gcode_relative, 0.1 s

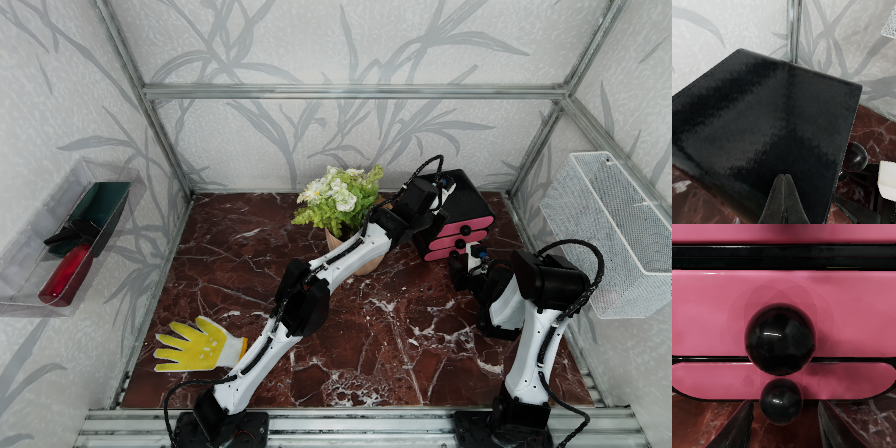R 436 -306 37, 95 22 -23, 23 -97 1, 47. L 478 -218 199, 60 -65 -47, -74 -67 0, 0. Camera -131 57 882, 64 0 -77, 0 -100 0

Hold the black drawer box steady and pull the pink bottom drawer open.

T1 G91 G1 X3.1 Y0.6 Z-0.2 A0.0 B0.0 C0.0 S46.1
T2 G91 G1 X0.1 Y0.3 Z-1.7
